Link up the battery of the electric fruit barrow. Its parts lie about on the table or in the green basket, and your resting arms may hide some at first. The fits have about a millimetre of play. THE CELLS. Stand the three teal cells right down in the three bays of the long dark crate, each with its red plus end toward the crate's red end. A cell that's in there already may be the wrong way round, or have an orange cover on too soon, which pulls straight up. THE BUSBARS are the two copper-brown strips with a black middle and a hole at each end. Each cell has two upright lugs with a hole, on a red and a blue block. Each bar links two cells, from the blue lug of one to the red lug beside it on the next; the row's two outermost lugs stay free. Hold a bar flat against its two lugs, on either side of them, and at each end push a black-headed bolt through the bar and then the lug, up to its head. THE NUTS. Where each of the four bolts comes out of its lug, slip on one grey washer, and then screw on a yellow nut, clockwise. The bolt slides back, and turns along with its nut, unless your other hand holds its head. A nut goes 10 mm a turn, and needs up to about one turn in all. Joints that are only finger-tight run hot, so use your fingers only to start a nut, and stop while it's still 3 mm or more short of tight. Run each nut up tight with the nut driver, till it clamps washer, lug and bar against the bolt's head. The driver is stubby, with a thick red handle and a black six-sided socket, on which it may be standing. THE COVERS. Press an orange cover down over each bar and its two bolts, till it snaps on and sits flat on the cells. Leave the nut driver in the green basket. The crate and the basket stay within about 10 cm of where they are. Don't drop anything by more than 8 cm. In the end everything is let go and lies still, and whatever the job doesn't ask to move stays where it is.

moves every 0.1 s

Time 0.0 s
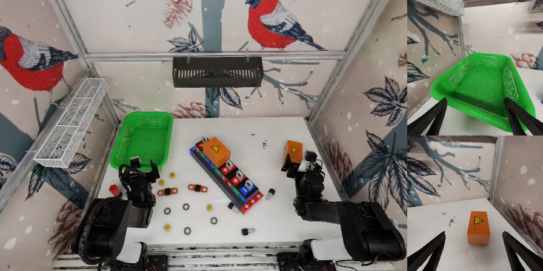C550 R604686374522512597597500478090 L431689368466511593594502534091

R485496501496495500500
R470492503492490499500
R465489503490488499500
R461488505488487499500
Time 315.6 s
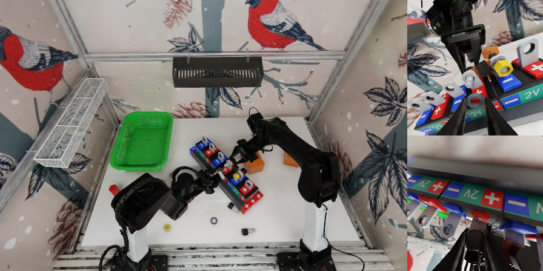C550 R531690369437576487554531421026 L520691359579508560549550429029

R497501498 L502487506504498496490
R497501498 L501490504503498497490
R496501498 L500494502
R496501498 L500498501
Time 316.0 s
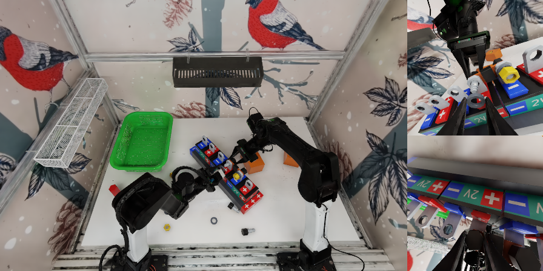C550 R531690369437576487554531421026 L520688361578504562552551431029

R497501498
R496501498
R496501498
R496501498
R497501498 L502500501
R497501498 L504499502
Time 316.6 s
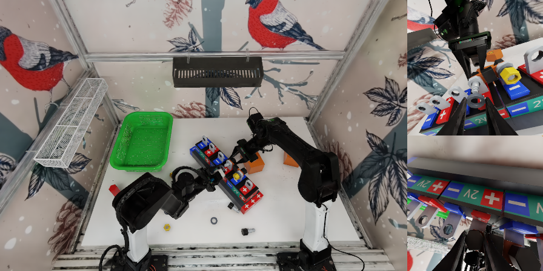C550 R531690369437576487554531421026 L520688361578503562552551432029

R496501498 L506499503500501500490
R496501498 L506501503
R496501498 L504504502
R496501498 L502505500
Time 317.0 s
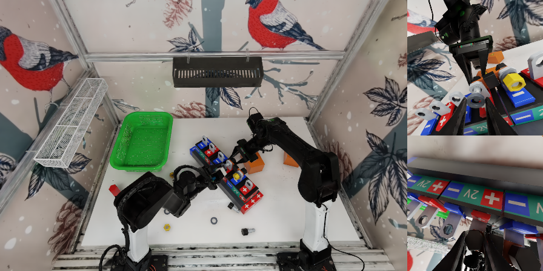C550 R531690369437576487554531421026 L522686362579502562552552432029

R497501498 L500505500
R496501498 L500505500
R496501498 L500505500
R496501498 L500505500
R497501498 L500504500
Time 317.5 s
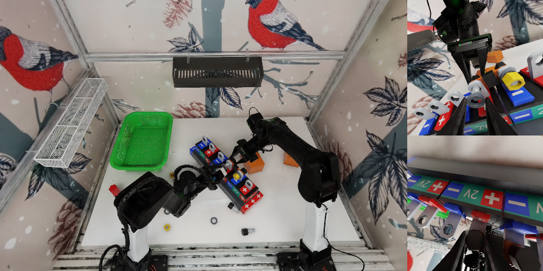C550 R531690369437576487554531421026 L522687362579503562552551431029

R497501498 L500502500
R497501498
R497501498
R497501498
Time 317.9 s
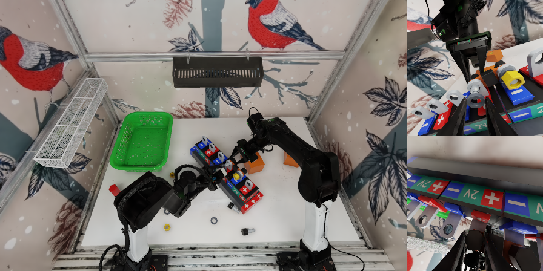C550 R531690369437576487554531421026 L522688362579504562551551431029

R497501498
R497501498
R497501498 L501499501
R497501498 L502499502
R497501498 L503499503
R497501498 L504501503
R497501498 L504502503
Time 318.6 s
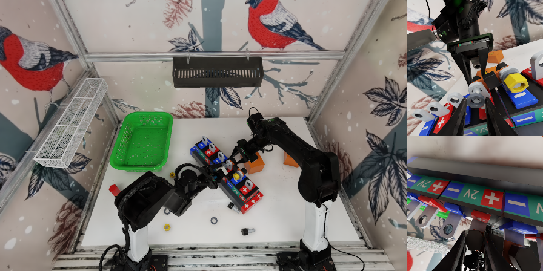C550 R531690369437576487554531421026 L523687363579503562552551431029

R497501498 L504502503
R497501498 L504501502503500503490
R497501498 L505501502507500505490
R497501498 L505501502500500500490
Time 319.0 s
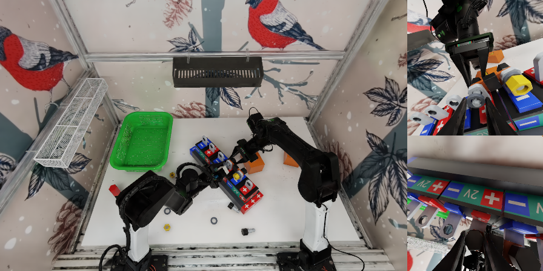C550 R531690369437576487554531421026 L524687364579503561551553432029

R497501498 L505501503492500494490
R496501498 L504501503498500499490
R497501498 L504501503507500505490
R497501498 L504501502505500504490
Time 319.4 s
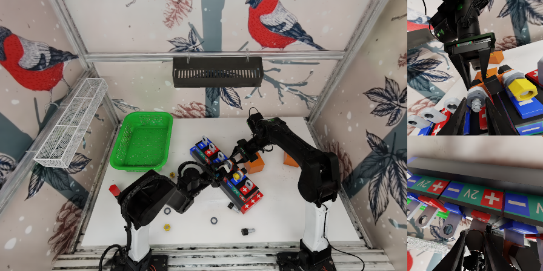C550 R531690369437576487554531421026 L526687365579503561551551431029

R497501498 L504501503500499500490
R497501498 L504501503
R497501498 L505501503
R496500498 L503501502
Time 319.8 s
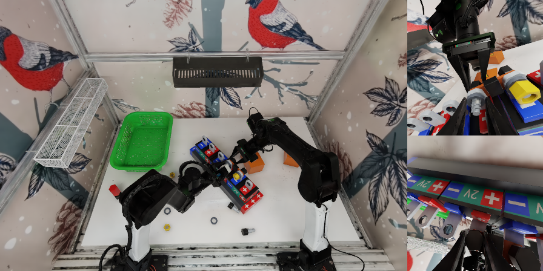C550 R531690369437576487554531421026 L527687365579503561551551431029

R496501498 L503501502
R497501498 L503501502
R497501498 L503501502
R496501497 L503501502
R496501497 L503501502
R496501498 L503501502
R496501498 L503501502
R496501497 L503501503500500500514
R496501498 L503501502500500500514
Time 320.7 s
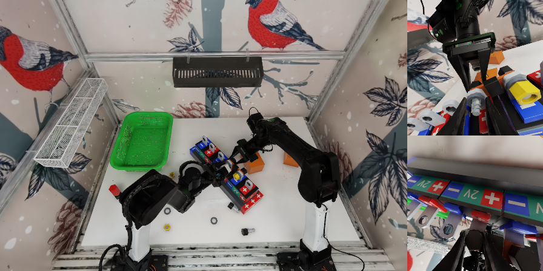C550 R531690369437576487554531421026 L527687365579503561551551431029

R496501497 L503501502500500500513
R496501497 L502502500
R496501497 L502502500
R496501497 L502502500
R496501497 L502502500
R496501497 L502502500
R496501497 L502502500
R496501497 L502502500
R496501497 L490503492
R496501497 L478503484499500501500
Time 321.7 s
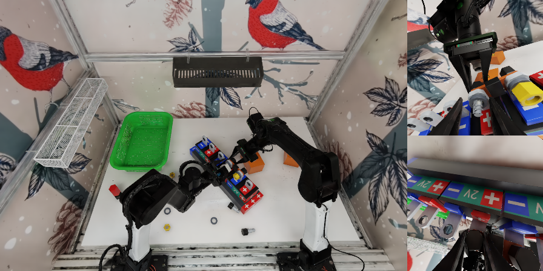C550 R531690369437576487554531422026 L526688365579504562552551431042

R496501497 L468506477492498502500
R497501498 L465501473487497501500
R497501498 L469494476483496500500
R497501498 L472502478478495501500
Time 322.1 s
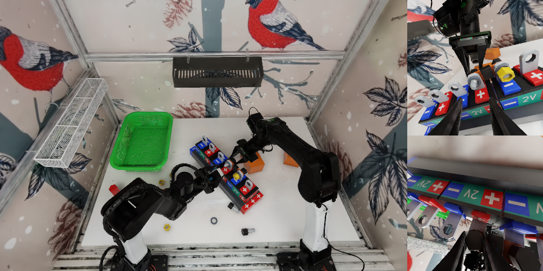C550 R531690369437576487554531422026 L518687358577511562553543427042

R497501498 L472515478473494503500
R497501498 L470525478470493505500
R497501498 L469530478468491506500
R497501498 L468531477468490507500
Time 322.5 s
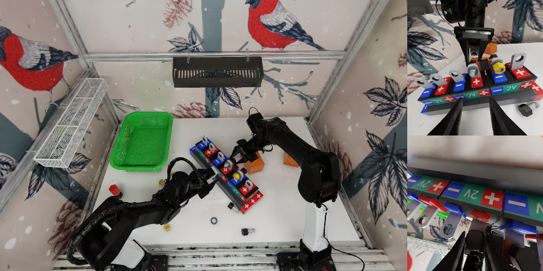C550 R531690369437576487554531422026 L512687352574526562557525422042

R497501498 L468532475468489507500
R497501498 L467532474468489507500
R497501498 L466532474469488508500
R497501498 L466529474469488508500
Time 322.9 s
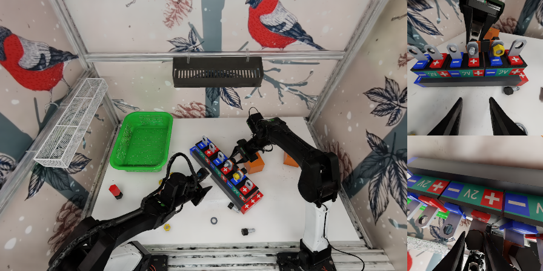C550 R531690369437576487554531422026 L505692346568544559562508422042

R497501498 L467524475471487507500
R497501498 L468520476472486507500
R497501498 L468519475473485507500
R497501498 L467519474474484508500
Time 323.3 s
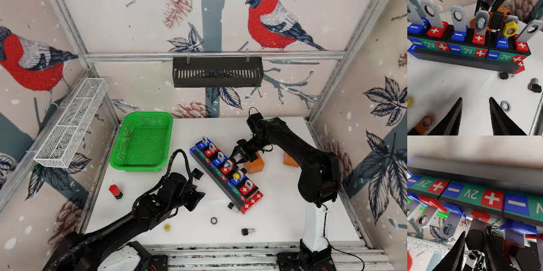C550 R531690369437576487554531422026 L496697339556565551572491432042

R497501498 L466518474475484508500
R497501498 L466517473475484509500
R497501498 L467516473476483509500
R497501498 L466515473476482509500
